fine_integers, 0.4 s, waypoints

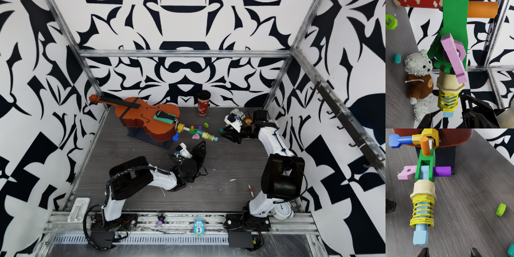R 379 -210 200, 34 80 -49, 92 -38 2, 32. L 321 -102 171, 92 -38 0, -1 -3 100, 35. Camera -137 -39 897, 61 -1 -79, 0 -100 1
37942,-21032,19964,-19283,-13017,-11399,3190,32136,-10178,17065,13880,8976,9353,3452

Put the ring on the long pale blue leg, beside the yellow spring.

45110,-19961,18709,-22795,-11990,-8417,3134,32143,-10177,17069,13860,8977,9349,3508
